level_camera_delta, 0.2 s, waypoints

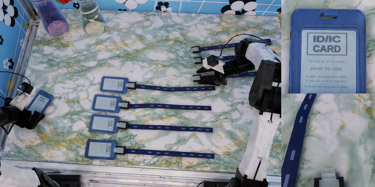R 232 836 426, -86 51 -4, -5 1 100, 45. L -424 836 283, 23 88 42, 89 -2 -45, 90. Camera 852, -1 92 39, 100 1 0

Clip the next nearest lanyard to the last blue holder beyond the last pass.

R500503499500499499501 L500500500500500500501
